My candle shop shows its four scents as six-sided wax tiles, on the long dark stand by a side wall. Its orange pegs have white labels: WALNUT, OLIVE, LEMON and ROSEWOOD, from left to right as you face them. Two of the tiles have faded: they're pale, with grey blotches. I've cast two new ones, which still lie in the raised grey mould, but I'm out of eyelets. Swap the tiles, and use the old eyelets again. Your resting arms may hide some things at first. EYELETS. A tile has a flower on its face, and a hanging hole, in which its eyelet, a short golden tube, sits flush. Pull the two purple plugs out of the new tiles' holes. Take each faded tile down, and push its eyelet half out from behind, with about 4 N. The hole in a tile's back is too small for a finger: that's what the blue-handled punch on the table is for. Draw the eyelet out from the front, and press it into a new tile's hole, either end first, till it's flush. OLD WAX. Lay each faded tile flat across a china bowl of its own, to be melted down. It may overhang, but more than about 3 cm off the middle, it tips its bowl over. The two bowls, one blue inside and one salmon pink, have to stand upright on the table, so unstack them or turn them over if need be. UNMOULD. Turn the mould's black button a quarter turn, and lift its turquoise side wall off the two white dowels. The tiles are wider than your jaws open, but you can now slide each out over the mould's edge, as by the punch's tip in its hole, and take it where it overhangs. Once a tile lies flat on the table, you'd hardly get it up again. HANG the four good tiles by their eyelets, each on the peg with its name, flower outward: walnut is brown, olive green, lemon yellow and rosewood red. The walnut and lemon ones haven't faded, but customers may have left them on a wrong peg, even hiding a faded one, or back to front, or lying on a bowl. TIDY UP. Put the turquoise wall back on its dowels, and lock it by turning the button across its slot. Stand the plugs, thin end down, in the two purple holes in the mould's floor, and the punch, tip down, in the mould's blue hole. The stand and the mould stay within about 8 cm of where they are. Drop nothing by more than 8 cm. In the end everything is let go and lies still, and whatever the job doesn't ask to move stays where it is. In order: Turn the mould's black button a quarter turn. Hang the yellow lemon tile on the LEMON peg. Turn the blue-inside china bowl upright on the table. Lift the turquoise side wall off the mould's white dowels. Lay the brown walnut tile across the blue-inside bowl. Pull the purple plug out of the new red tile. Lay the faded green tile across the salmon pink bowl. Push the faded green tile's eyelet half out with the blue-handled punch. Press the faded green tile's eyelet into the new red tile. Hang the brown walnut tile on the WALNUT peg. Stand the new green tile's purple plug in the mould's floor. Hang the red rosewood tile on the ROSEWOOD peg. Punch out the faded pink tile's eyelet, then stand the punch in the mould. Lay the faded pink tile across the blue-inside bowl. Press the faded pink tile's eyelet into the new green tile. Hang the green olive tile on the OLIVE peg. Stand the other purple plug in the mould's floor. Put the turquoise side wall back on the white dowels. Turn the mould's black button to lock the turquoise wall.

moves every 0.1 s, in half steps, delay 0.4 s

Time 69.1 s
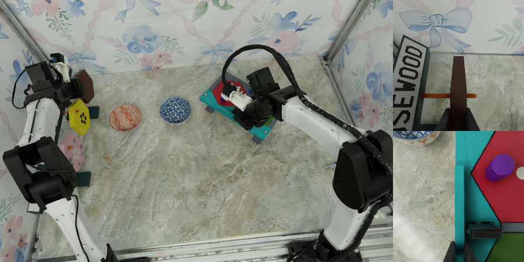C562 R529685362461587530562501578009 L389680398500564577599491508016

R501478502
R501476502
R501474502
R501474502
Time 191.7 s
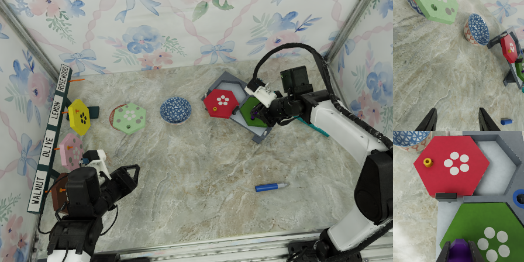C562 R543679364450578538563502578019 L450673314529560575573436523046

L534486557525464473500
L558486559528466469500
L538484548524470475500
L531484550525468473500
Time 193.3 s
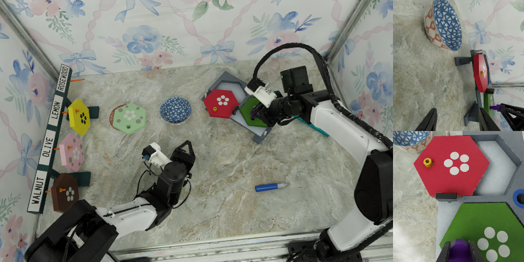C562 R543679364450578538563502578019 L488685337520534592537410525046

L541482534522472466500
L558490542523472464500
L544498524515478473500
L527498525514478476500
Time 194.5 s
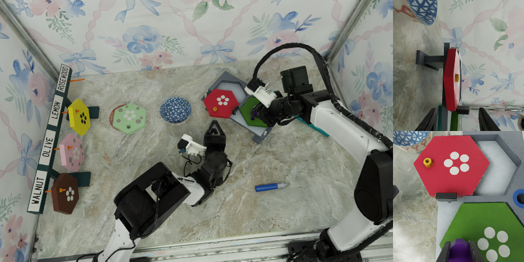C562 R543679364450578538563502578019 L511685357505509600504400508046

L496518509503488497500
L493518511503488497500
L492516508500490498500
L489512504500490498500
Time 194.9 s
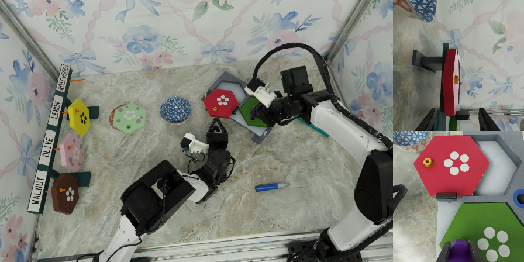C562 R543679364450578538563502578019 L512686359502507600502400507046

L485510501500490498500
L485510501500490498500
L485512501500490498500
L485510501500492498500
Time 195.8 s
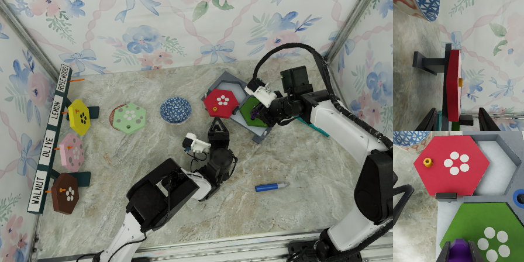C562 R543679364450578538563502578019 L513688361498506600501400506046

hold
hold
hold
hold
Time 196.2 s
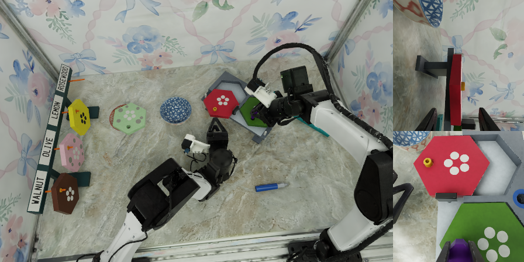C562 R543679364450578538563502578019 L511688361496506600501400506046

L504504511500500500500
L504506526502496499500
L504508536502494499500
L499512539502492500500
L492510535500492502500
L492510533499492504500
L493510521499494506500
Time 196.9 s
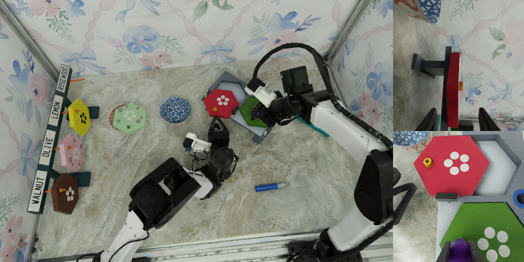C562 R543679364450578538563502578019 L513688363495504600498400504046

L494512519499494506500
L492514515496494507500
L494510519496494507500
L491508521498494508500
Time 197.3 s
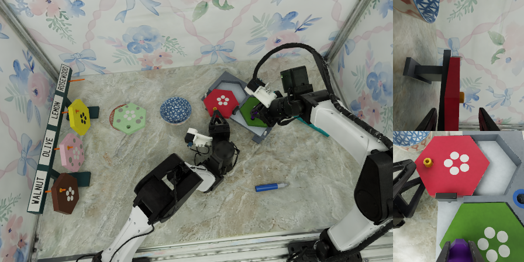C562 R543679364450578538563502578019 L513688369492502600496400501046

L491510521498494508500
L492514519496494509500
L492514515496496509500
L494510509496496509500
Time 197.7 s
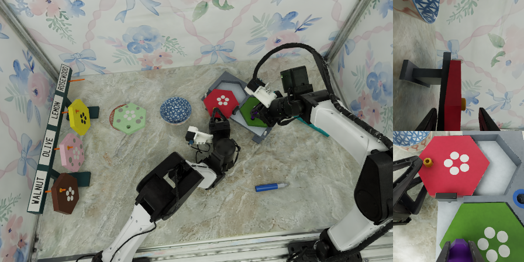C562 R543679364450578538563502578019 L513688372489501599495400500046

L495510505496498509500
L495510503496498509500
L497512503495500511500
L497512503496500509500
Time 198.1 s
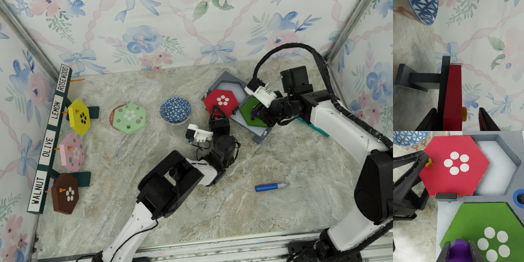C562 R543679364450578538563502578019 L512688374487500599495400500046

L497510503496500509500
L498506501497500505460
L500502500499500504460
L502500500500500500475
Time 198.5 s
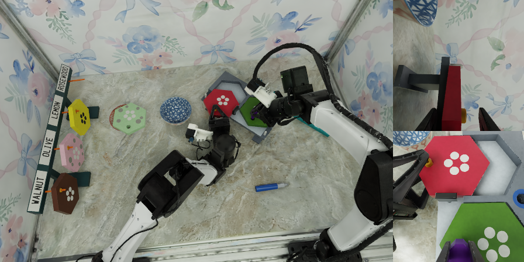C562 R543679364450578538563502578019 L512689374487500599496400500046

L502500500500500500487
L502500500500500498487
L500500500500500498487
L500500498
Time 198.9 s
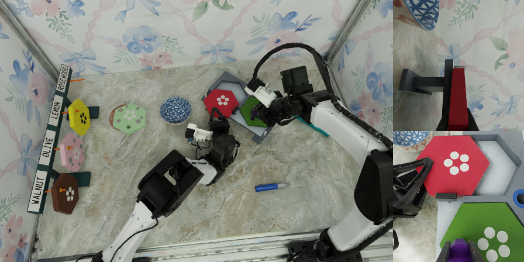C562 R543679364450578538563502578019 L511690375486502599500400501015

L500500500
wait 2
L500500498500500498523
L500500498500500498523
L500500500500500498518
L500498498
L500500500
hold
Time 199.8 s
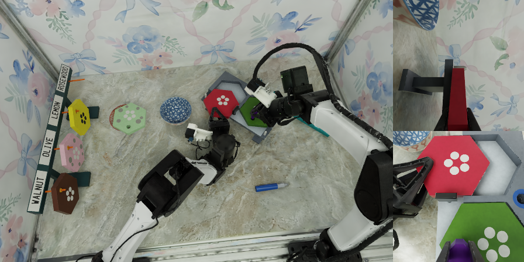C562 R543679364450578538563502578019 L512690375486502599500400502027

hold
hold
L507500496
L515500489
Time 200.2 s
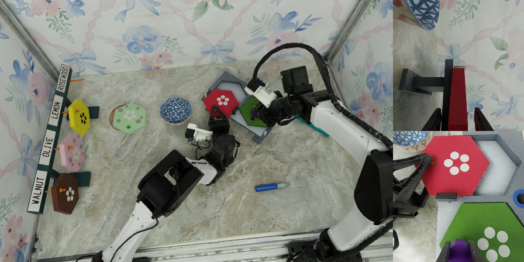C562 R543679364450578538563502578019 L512690375486502599499400501036

L520500486500502502500
L520498486
L522498485
L522498485
L522498485
L520500486
L517500490
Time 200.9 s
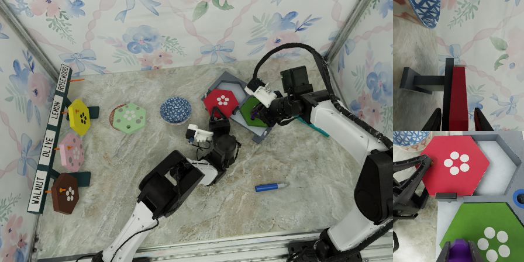C562 R543679364450578538563502578019 L512690374486502599499400501036

L512502493
L508502494
L507502496
L508502494
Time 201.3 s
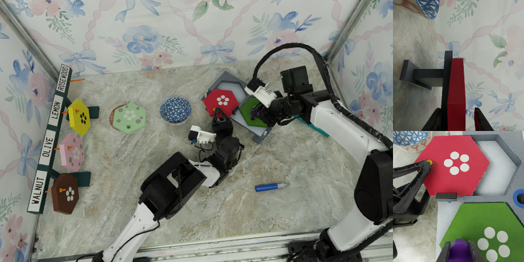C562 R543679364450578538563502578019 L515689372486501599498400501036

L507502496
L507502496
hold
L500500500498500501464
L500500502498500501464
L500498502500500500486
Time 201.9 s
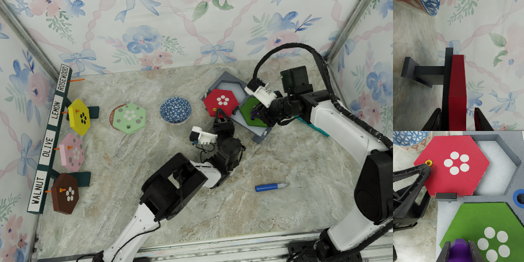C562 R543679364450578538563502578019 L516690372486501599499400501036

L498498501500500500487
L498500501500500500487
L498500501500500500487
hold
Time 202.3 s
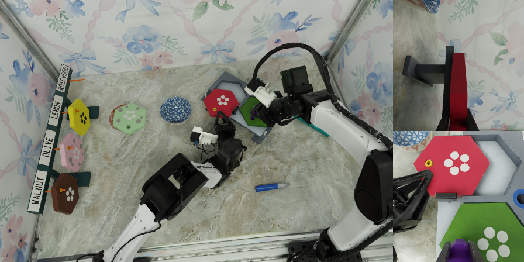C562 R543679364450578538563502578019 L516690371486502599499400502015

L500498500
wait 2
L495488495
L492478490
L489470485
L484460482
L479448475500506500490
L475434467500510498490
L468420460503520497490
L469406458506526493490
L447386481505528503490
L430366508503528513490
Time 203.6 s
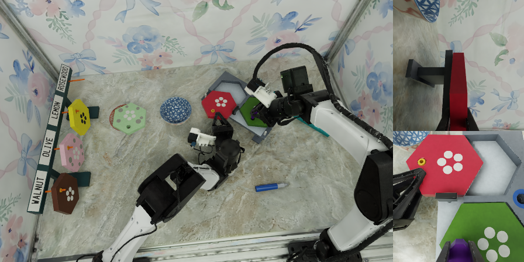C562 R543679364450578538563502578019 L513689369487504599502400504015

L410356533503524523490
L398360542501522531490
L410390534496522534490
L426422526494524536490
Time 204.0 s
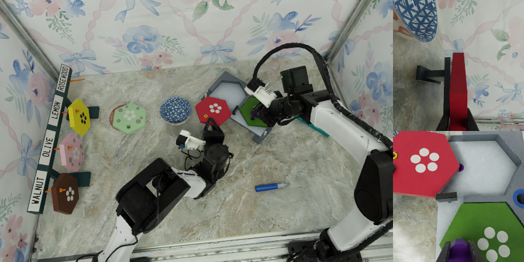C562 R543679364450578538563502578019 L506684362497511599510401511015

L445446516492524533490
L447454516492526533490
L440446519495524532490
L442430519502522525490
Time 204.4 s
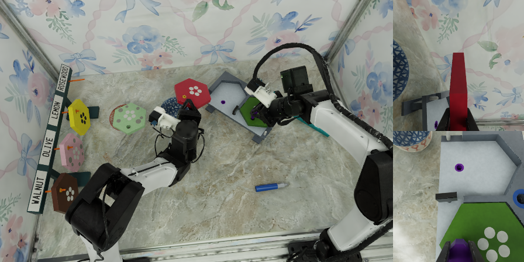C562 R543679364450578538563502578019 L488667369501515599526404514015

L438416527505522524490
L439406531509524525490
L448404529511522523490
L442406530511522525490
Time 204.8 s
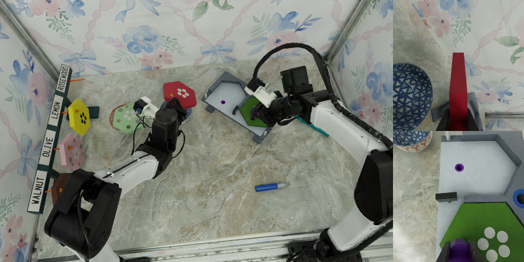C562 R543679364450578538563502578019 L476671372507531595545414525015

L440410529510522529490
L446412529511522525490
L439412531510522527490
L435418532509522531490
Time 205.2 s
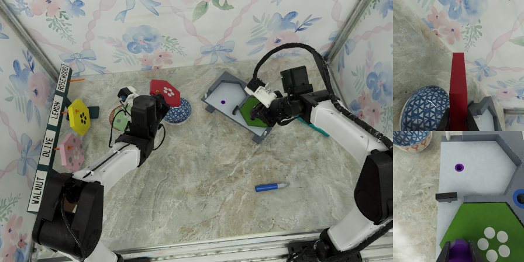C562 R543679364450578538563502578019 L464671376509541591559424528015

L444426530508522528490
L439438533507522530490
L434454536501522533490
L441464533501520531490
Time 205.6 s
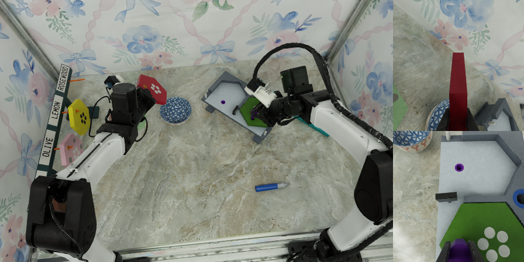C562 R543679364450578538563502578019 L453668379511548587571435527015

L434468536501520531490
L432470536501522533490
L436468538503520531490
L431474541503520531490
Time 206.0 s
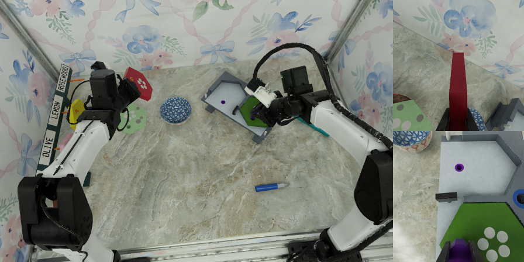C562 R543679364450578538563502578019 L442664383510554584581447524015

L431482541502520533490
L430486545502520533490
L426494546502518533490
L426498544502518533490
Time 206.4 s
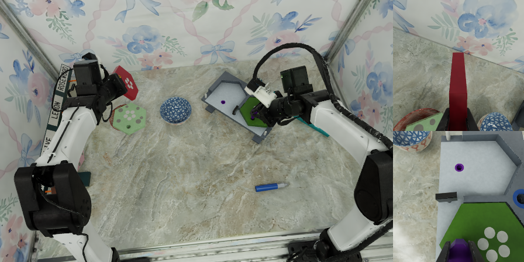C562 R543679364450578538563502578019 L431666387508562578590462521015

L426500546503518531490
L444488538506514526490
L448484531510512521490
L453480524511510515490
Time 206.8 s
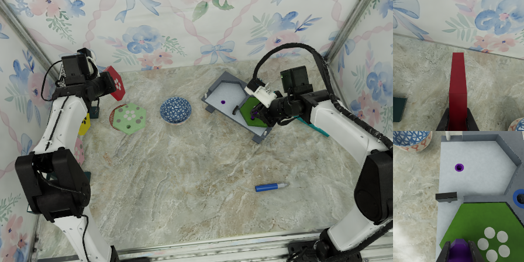C562 R543679364450578538563502578019 L419671392504568573596477516015

L450476528515508514490
L454470528516504510490
L462470524517504508490
L469464526519504505490
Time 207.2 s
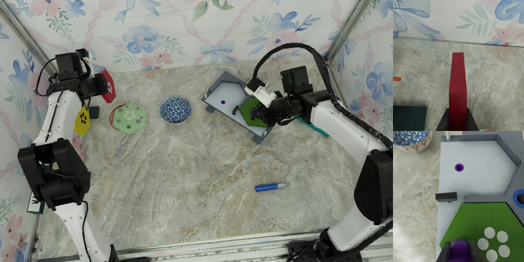C562 R543679364450578538563502578019 L411678395501573568599488511015

L474460525519504505490
L474460525520504503490
L473464527520502503490
L473464527520502503490
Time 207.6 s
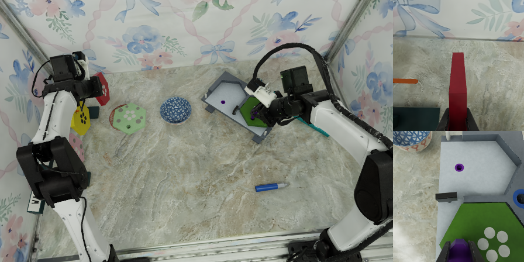C562 R543679364450578538563502578019 L405681395500574567599492510015

L473462529522502503490
L479458530522502503490
L483454531522502503490
L487452530522502503490
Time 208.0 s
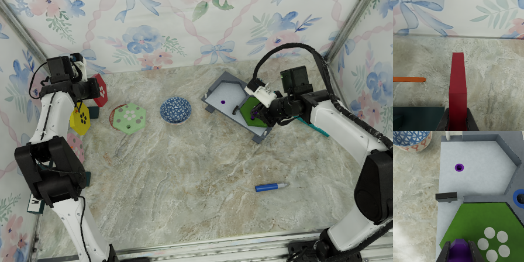C562 R543679364450578538563502578019 L402683395500575566599492509015

L489452530522502503490
L489450530522502503490
L489450530522502503490
L487452528522502503490
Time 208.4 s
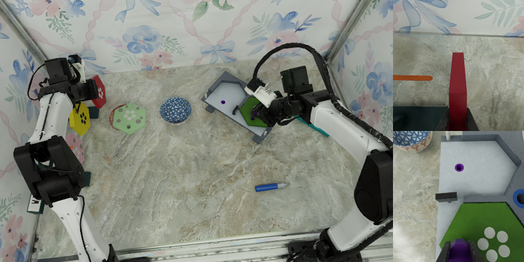C562 R543679364450578538563502578019 L401684395500575566599492509015

L488460524518502502490
L492474515512500503490
L498482508506500501490
L503492503
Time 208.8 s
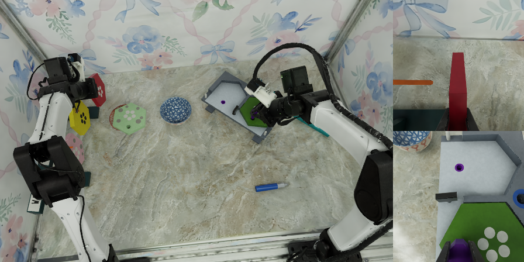C562 R543679364450578538563502578019 L401682396500573568599492508015

L504496499
L504498499
L504498499
L504498499
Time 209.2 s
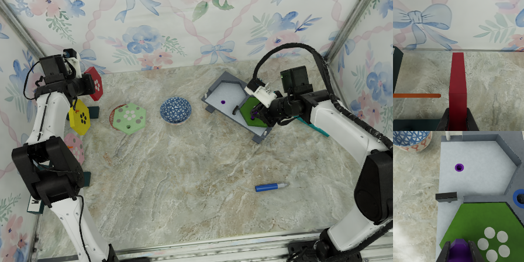C562 R543679364450578538563502578019 L399678399500569573599492508015

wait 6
R500486500 L494502499
R500472500 L490508498502500500490
R491444502504502501490 L488512497
R482420506508502500490 L486516499
R483430504508502500490 L486518497
R469440519504506499490 L487520495
R461454536502510500490 L487522493
R451458552500514500490 L487524493
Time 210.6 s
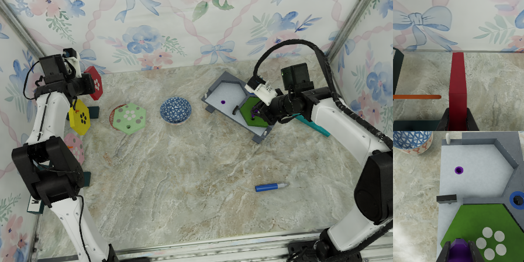C562 R543675365451578538563501578019 L399678399500568573599493508015

R447484560496516499490 L489524493
R451506560490516498490 L491520494
R455512561490518498490 L495514497
R472510541492514498490 L498508500
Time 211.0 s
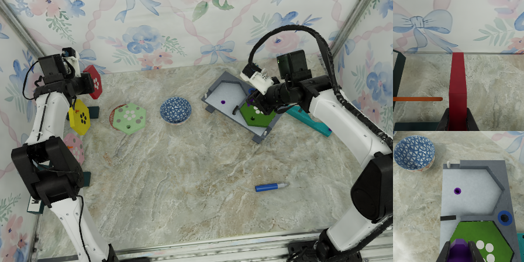C562 R537665369450576543563498578019 L398677399500567574599493507015

R475518529490514498490 L502506500
R475522519490512498490 L502504500
R470524524492510498490 L502504500
R473528518490508498490 L502504500
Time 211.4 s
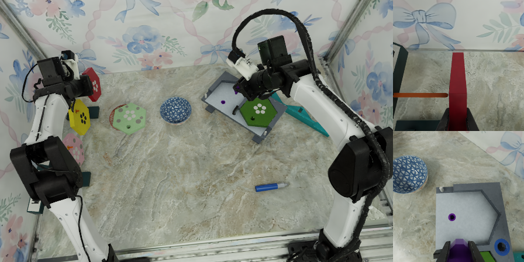C562 R528665380453576544567499574019 L397680398499568574599493508015

R481528510491508496490 L500504500
R491522504493506496490 L502504500
R495520497495506497490 L502504500
R493518496495504497490 L500504500
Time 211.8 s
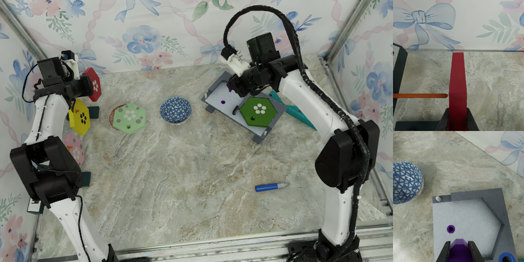C562 R524668384455578543570501572019 L397680398500568574599493507015

R492520498495504497490
R492526498495502497490
R492524498495502497490
R494514501
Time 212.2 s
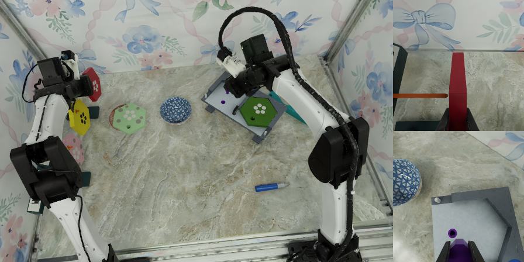C562 R522671385457580541571502570019 L397680398500568574599493507015

R496508499
R496504501
R496502501
R496502501
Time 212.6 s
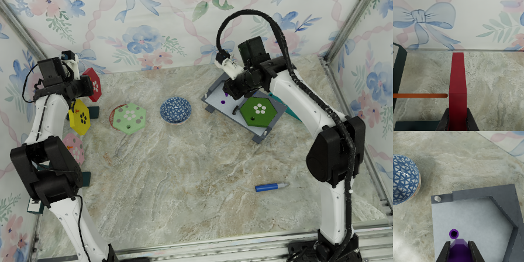C562 R521674385458582539571503570019 L397680398500568574599493507015

R496502501
R496502501
hold
hold
hold
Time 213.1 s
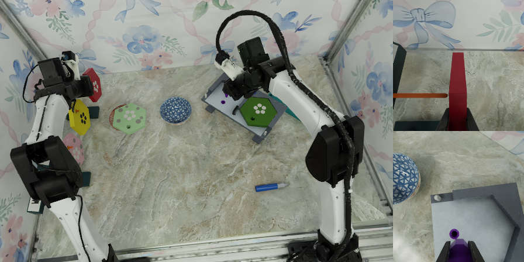C562 R521675385459582539571503570019 L397680398500568573599493507015

hold
hold
R498508500498500500490 L496498499
R495516497496500499490 L492498500502502499490
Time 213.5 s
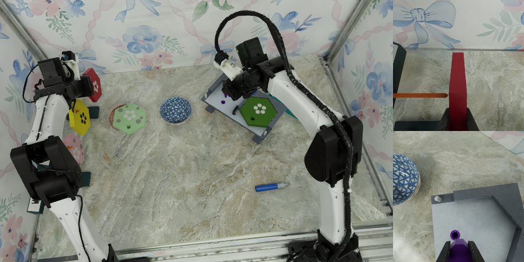C562 R521675385459583539572503570019 L397680398500568573599492507015

R493522496495500497490 L488498499
R493524494493500496490 L486498499
R493518494495500497490 L484498500
R495516495495500497490 L485498501
R497516495 L487498501
R495516497494500499490 L487498501
R497514495 L489496502
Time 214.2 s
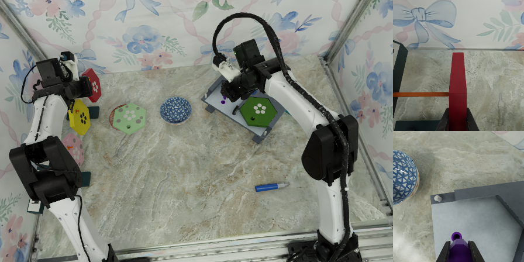C562 R520678384460584537572504569019 L396680398501568573599492507015

R499510496 L491496502
R499506496 L494496501
R499502496 L496496501
L496496501
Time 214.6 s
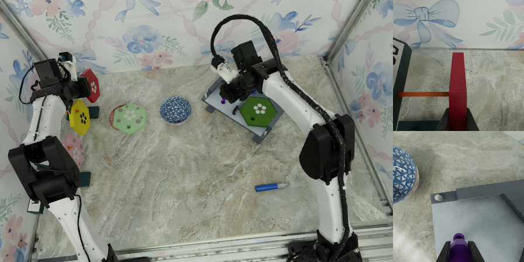C562 R519680384461585535572504569019 L395681398501568574599491507015

hold
hold
hold
hold
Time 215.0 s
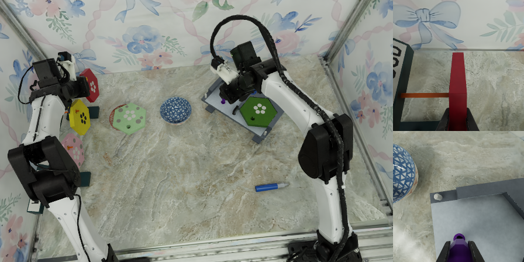C562 R519681384462586534572505569019 L394680398501567574599492506015

hold
R499504498 L494500499
R499508498 L488502499
R501516496499500498490 L482502498
R504524493497500497490 L478502499
R504528493495500497490 L478502497
R506530493495502497490 L482502498
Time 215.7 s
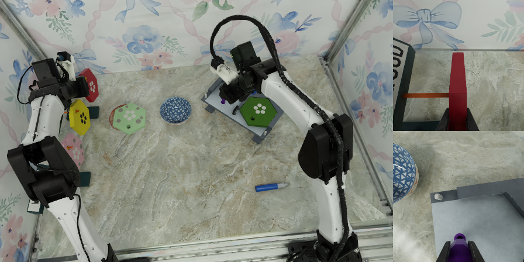C562 R519681384462586534572505569019 L393680398501567574599492506015

R505524497 L490500498
R502522500
R501520504499500498490
R499516506500500498490
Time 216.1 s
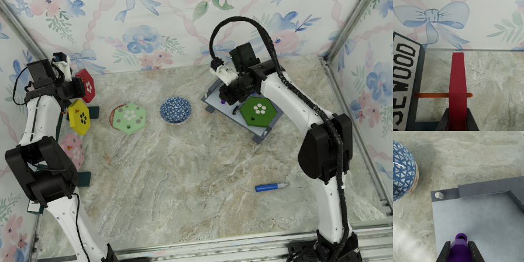C562 R519682383462586534572505569019 L390681398500567574599492507015

R501516506
R501516504502500499490
R501516502506500501490
R502516499508500502490
R505510495511500505490
